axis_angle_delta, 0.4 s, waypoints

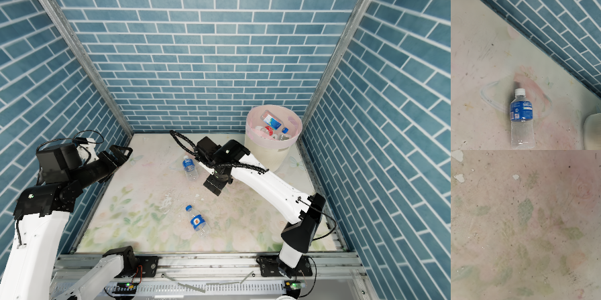R 268 -53 230, 31 4 -95, 78 -59 23, 94. L 298 306 326, 84 -15 -52, 25 -74 62, 94. Camera -55 -60 797, 64 -1 -77, -1 -100 1

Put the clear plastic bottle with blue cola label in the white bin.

right position: -10.5 10.8 -10.4; rotation: -0.01 0.75 -0.66 24.5; gripper: 9.5
left position: 0.0 0.0 0.0; gripper: 9.4
